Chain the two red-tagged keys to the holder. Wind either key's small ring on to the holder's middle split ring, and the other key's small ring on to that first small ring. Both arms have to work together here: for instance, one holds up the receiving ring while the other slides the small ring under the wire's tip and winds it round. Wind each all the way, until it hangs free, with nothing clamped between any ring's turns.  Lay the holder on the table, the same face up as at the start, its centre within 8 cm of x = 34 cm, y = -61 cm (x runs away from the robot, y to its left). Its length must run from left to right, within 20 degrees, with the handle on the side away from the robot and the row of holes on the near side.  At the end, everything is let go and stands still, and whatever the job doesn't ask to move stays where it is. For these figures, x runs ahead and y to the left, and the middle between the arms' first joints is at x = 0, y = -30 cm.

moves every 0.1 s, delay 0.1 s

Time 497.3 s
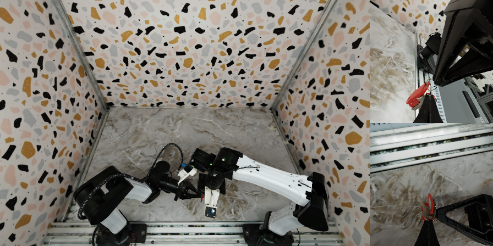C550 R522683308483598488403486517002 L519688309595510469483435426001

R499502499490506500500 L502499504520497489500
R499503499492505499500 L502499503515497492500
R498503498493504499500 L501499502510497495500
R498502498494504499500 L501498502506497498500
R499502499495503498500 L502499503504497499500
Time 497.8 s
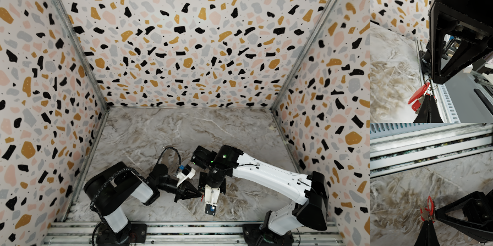C550 R522683308482597484403485521002 L519688309595506470478448417001

R499503499495503498500 L502499503503497499500
R499503499496502498500 L502499503502497500500
R499502499498502499500 L502499503502497500500
L502497503502498499500
L501497503
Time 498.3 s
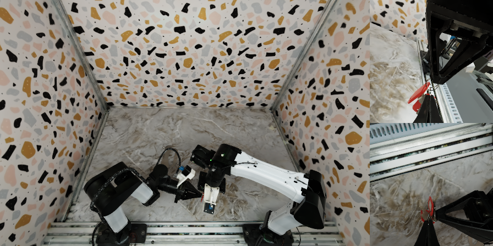C550 R523684308483597481404488524002 L519688309596506472478450416001

L501497503
L501497503
L501497503
R498501500497500501500 L501496503507500498500
R498501500495501502500 L501496504513503496500
R498501500493502503500 L500496505518505495500
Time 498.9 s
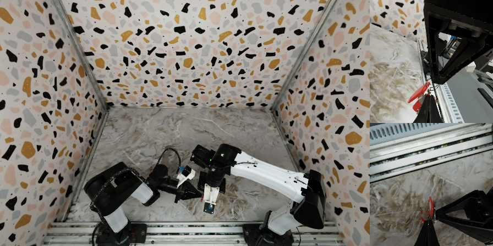C550 R523684308483596480404488526002 L519689309596507472478453415001

R497500500492502503500 L501494505521507493500
R497499499492502504500 L501493505522509492500
R497499497491501504500 L501493503523510492500
R497500496490501504500 L501492503524511491500
R496500495490501505500 L501492502524511491500
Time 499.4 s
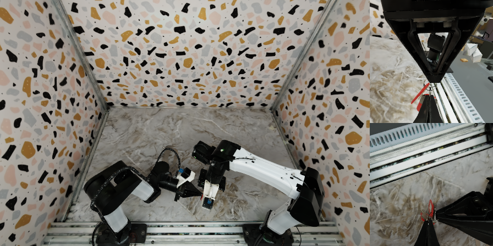C550 R522684309479594473406488532002 L519689311594508468471474408001

R496500495490501505500 L500491502524512490500
R496500495490501505500 L500490502524512490500
R497501496493500504500 L500492499517510492500
R497501496495498504500 L500492498511508494500
R497501495497497503500 L499491497507506495499
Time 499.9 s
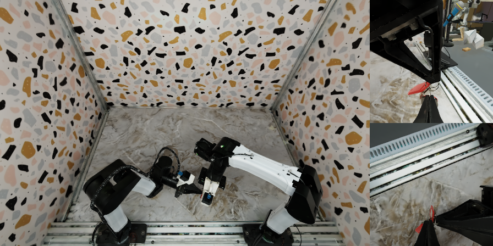C550 R522684309475590465408489538002 L520689312592509462462498407001

R498500497498497503500 L500491498504505497500
R498501497499498503500 L500491499502505497500
R498500498499498503500 L500491499501504498500
R498501498499498503500 L500491499501504498500
R498501498 L500491499500504498500
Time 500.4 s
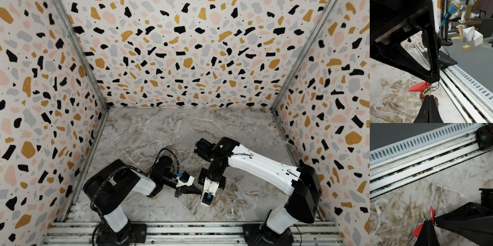C550 R522684308474589463408489537002 L519689312592509461460503408001

R499501499 L500491500500504498499
L501491500500503498500
L501491500500503498499
L501491500500503498500
L501491501500503498500
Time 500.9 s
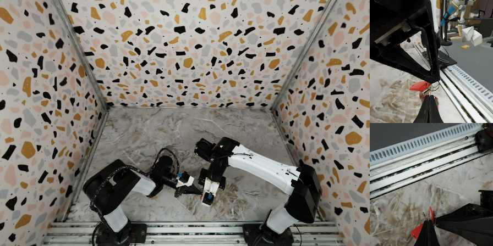C550 R522684308473589462408488536002 L519689311591509460460503408001

L501491501500503498500
L501491500500503498500
R499500500498501501500 L500490501505506496500
R498500501494503503500 L500489502510508494500
R497500501491504504500 L500489502514511492499
R497501500489505504500 L499489501517512491500
R496502497488504505500 L498489498518513490499
R496501496487504505500 L497488497518514489500
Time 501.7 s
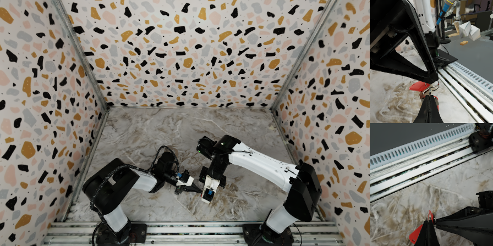C550 R521684309468585458410487541002 L520689313589511456455515412001

R496501496490503504500 L497487497514511491500
R497500497494502503500 L497487497509508492500
R498501496496501501500 L497487496505506494500
R499501497 L498487497503505494500
R500501498 L499486498502504495500
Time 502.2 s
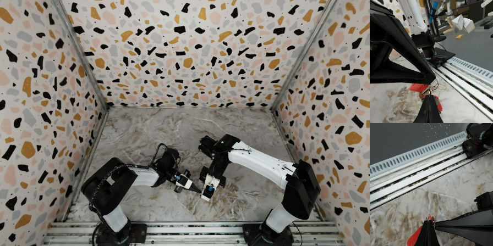C550 R520684309463579452412486545002 L519689312586513450449528419001

R500501498 L500486499501504495500
R501501499 L500486499501504496500
R501501499 L500486499500504496500
R501501499 L500486499500504496500
L500486499500504496500
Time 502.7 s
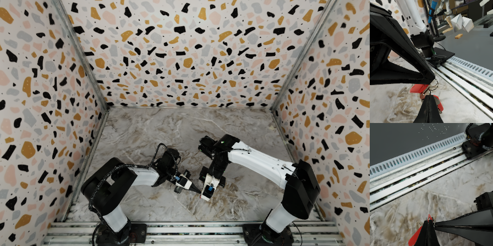C550 R520684309463579451412486545002 L519689312586513450449529419001

L500486499500503496500
L500485499500503496500
L500485499500503496500
L499484498500503496500
L499482498500503496499
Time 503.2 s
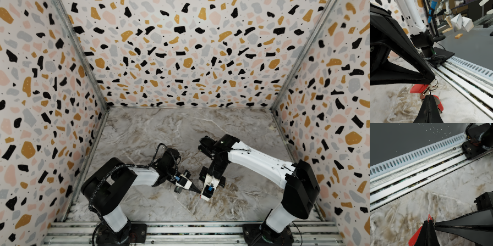C550 R520684309463579451412486545002 L519689312586513450449529419001

L498481497500503496499
R502501500 L498480497500503495500
R502502500 L498481497501503495500
R502502500 L498481497501504494500
R502502501 L499481498501504494499
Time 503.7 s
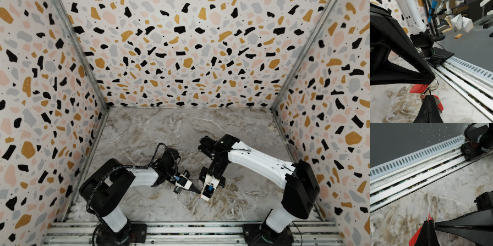C550 R520684308462578450412486546002 L518689312586514450449528419001

R503503501 L499482498501504494499
R503503501 L499482498501504494500
R503503501 L499482498501504494500
R503503501 L499482498501504494500
R503503501 L499482498501504494500
R503503501 L499482499501504494499
R503503501 L499483499502504494500
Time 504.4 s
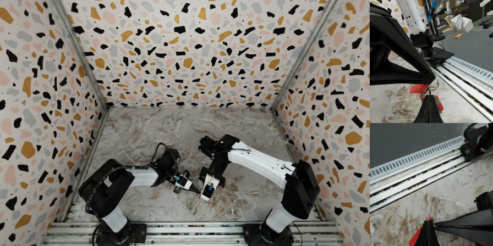C550 R520683308462578450412486546002 L518688312586514450449527419001

R503503501 L500483499502504494500
R503503501 L500483499502504494500
R504504501502499497500 L501484500502504494500
R504503501502499498500 L501484499502504494500
R504504502502499498500 L501486500502503494500
